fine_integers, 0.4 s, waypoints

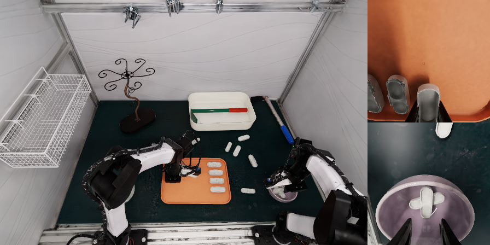R 169 -361 74, 0 1 -100, 99 11 0, 37. L 234 105 35, 1 0 -100, -100 2 -1, 23. Camera -142 77 865, 65 -3 -76, -3 -100 1
16876,-36103,7350,-20879,-23419,-51,3707,23370,10472,3481,-21888,22407,-77,2313

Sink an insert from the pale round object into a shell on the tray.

16909,-36251,5576,-21104,-23303,49,3858,23163,10526,2190,-21903,22414,16,1726
